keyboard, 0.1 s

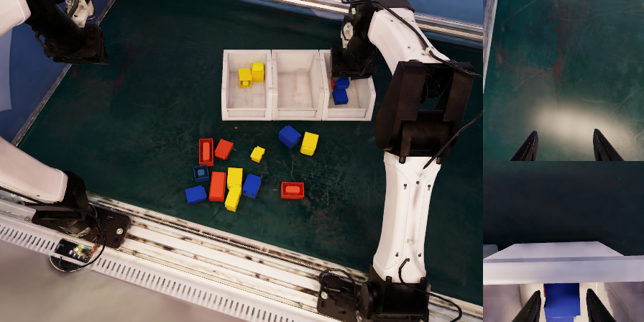R 257 653 561, 2 97 25, 100 -1 -3, 41. L -331 545 518, 2 94 33, 100 -1 -3, 52. Camera 699, -1 90 44, 100 1 0

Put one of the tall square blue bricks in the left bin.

R> a1 r12 i1 x1 L> x1
